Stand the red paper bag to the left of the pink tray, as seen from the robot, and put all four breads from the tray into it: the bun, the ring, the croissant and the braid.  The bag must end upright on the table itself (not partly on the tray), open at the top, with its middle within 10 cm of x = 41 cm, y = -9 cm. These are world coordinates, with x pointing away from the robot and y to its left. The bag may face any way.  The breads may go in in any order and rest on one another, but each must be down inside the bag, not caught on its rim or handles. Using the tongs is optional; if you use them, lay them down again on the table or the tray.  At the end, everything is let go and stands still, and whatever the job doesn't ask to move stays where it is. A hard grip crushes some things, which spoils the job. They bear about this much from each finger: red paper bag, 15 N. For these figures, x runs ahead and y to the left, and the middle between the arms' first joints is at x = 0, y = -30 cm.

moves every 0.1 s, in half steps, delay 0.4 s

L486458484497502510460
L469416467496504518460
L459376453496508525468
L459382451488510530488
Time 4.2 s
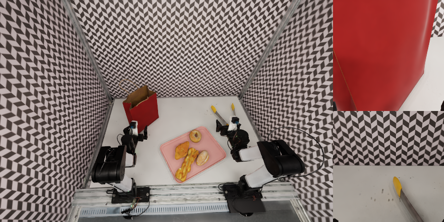C551 R598681377491509599600502508094 L459686371515516598599501485093

L469424450471514530494
L472450448459516528500
L471452462457516529500
L470438477462518531500
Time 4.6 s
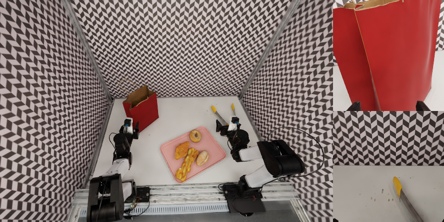C551 R598681377491509599600502508094 L453665366511507599599511488045

L469436520469518531500
L467442555474516529500
L476466575480514520500
L482482577485512516500
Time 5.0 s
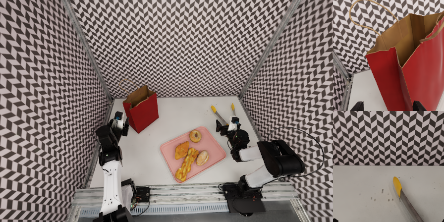C551 R598681377491509599600502508094 L444646361510517598595527486043

L488488571488510513500
L494476547495506510500
L494468553500504511500
L490470559500504511500
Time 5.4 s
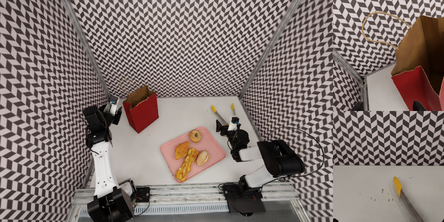C551 R598681377491509599600502508094 L437636371512530595590537477043

L485466574500504511500
L486474561499504509500
L489478551500502506500
L494478541500502506500
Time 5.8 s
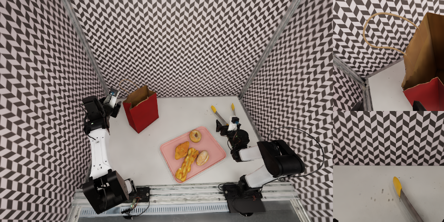C551 R598681377491509599600502508094 L435634381513534593588540473043

L494476541500502506500
L494480536500502506500
L495482532500502506500
L496486525
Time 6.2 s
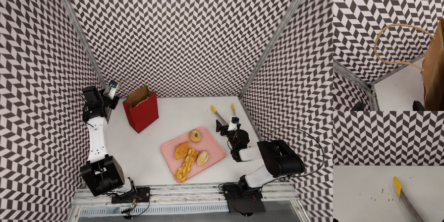C551 R598681377491509599600502508094 L432631391513536593586542472043

L498488522
L499490520
L499490520
L499488520501502504500
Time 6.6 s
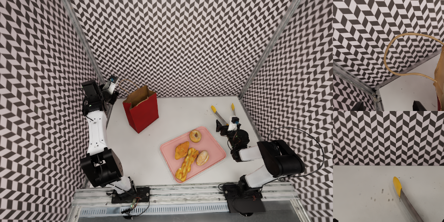C551 R598681377491509599600502508094 L431628397513536593585544471043

L500488517
L502490512
L503492508
L502492506
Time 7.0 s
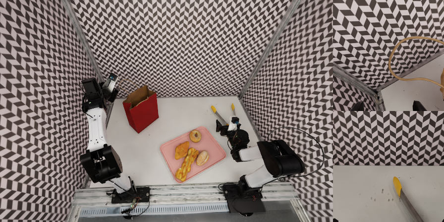C551 R598681377491509599600502508094 L430627400513536592585545471043

L502492506
L502492506
L501494504
hold
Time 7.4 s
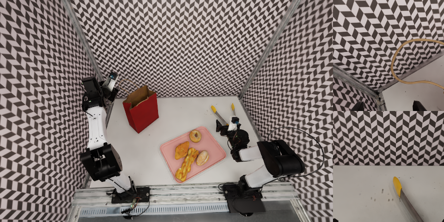C551 R598681377491509599600502508094 L430627401512536592584546471043

hold
hold
L509508529503500501500
L516516556505498502500
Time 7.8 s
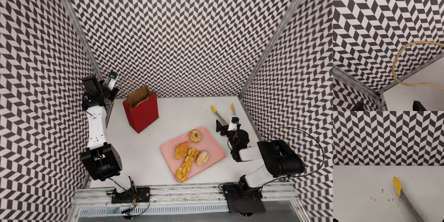C551 R598681377491509599600502508094 L430626401513536593584546471043

L517518564505498502500
R485514478487508500500 L514522567507498502500
R471528455475516503500 L505514564507496502500
R475524456477516502500 L498496548511496500500
R483532449473524502500 L497494544511496500500
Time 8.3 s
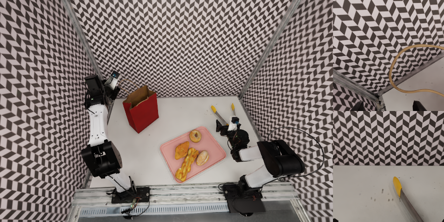C551 R598681377491509599600502508094 L432629406514537592583547469043

R491550441465532502500 L496496540508496499500
R489550442467528502500 L495492538508496499500
R491544435468530501500 L497498537508498499500
R492544433466534500500 L499502537506498498500
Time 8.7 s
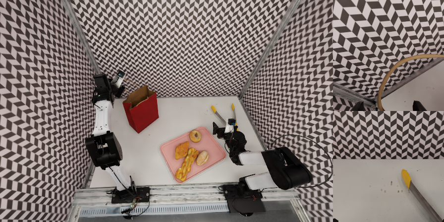C551 R592681372493515599600502507094 L434635415513538591582547468043

R491536441472528500500 L498498530506498498500
R487520443475528501500 L498494522506498498500
R483512442477528502500 L497490510506498498500
R481506449482524502500 L498486505506498498500
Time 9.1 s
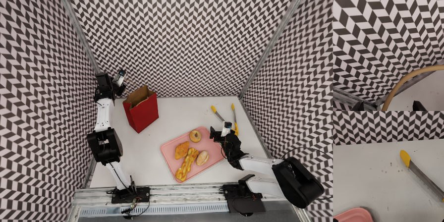C551 R585687362501530595600504497094 L434637421513537592582548469043

R480502446482524502500 L498486505508498497466
R480504441482526502500 L498486505506498498466
R481502449485522501500 L498490505506498498483
R481504447483522500500 L497494503
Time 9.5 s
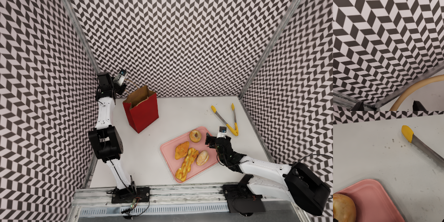C551 R578689355506541591600504492094 L434638423513538592582548469043

R481508443480524499500 L499494503
R481502449484520497500
R479498448485522499500
R481500443482522498500
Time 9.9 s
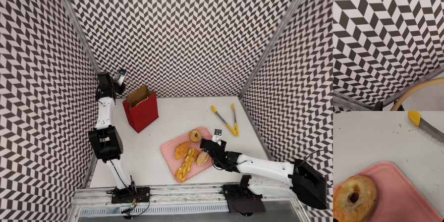C551 R570689346509550586599506485094 L434636423513536593583548471008

R482498451486518497500 L499504498
R479498448483520495500 L499504498
R477504443481520494500 L499504498
R478504446481516494500 L499504498
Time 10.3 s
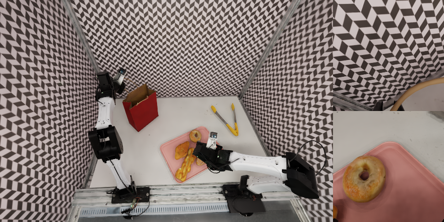C551 R562690340512558580598507481094 L434636424512534593583548471008

R477506443479516495500 L495508493492498501500
R480504439477518496500 L490510491485494499500
R478502446481514494500 L490510489483494500500
R476504441480514492500 L479490491484488502500
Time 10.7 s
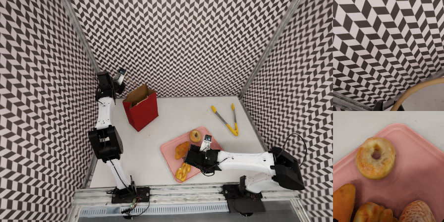C551 R553690332515565575596508474094 L434636424512534593583548471008

R477506438478516491500 L468474495484484504500
R482504445481514490500 L469472497487484505500
R480504446482512492500 L458474501489482506500
R483502449483510489500 L450486504489482506500
